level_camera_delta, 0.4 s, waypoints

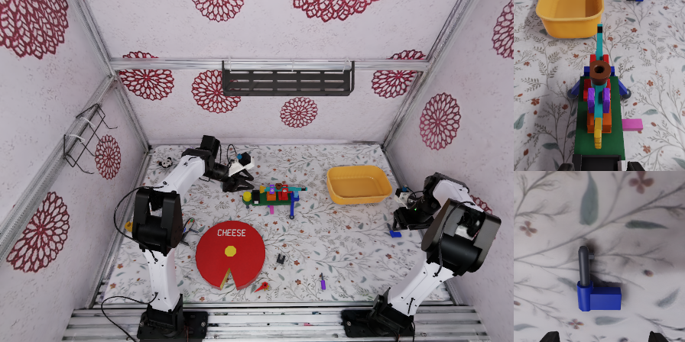R 528 825 421, -7 100 -1, 99 7 8, 55. L -22 714 537, 86 51 2, 3 0 -100, 32. Camera 885, 0 77 64, 100 0 0

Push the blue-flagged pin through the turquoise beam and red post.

R496531500500500500501 L500500500500500500501
